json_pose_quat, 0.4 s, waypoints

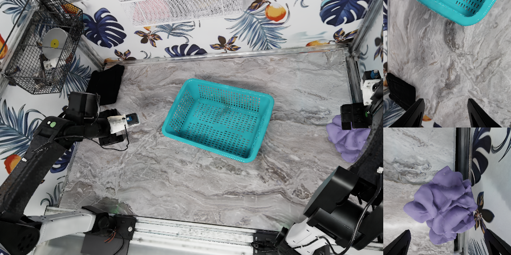R 354 -505 161, 31 -10 -95, 0 -99 10, 93. L 314 229 194, 45 -10 -89, -88 -26 -41, 54. Camera 12 -210 843, 41 26 -88, 11 -97 -24
{"right": {"position": [0.354, -0.505, 0.161], "rotation": [0.051, 0.986, 0.009, 0.158], "gripper": 0.093}, "left": {"position": [0.314, 0.229, 0.194], "rotation": [0.099, -0.765, 0.599, -0.213], "gripper": 0.054}}

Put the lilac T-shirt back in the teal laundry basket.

{"right": {"position": [0.264, -0.505, 0.109], "rotation": [0.023, 0.990, -0.027, 0.138]}, "left": {"rotation": [0.100, -0.764, 0.600, -0.214], "gripper": 0.055}}
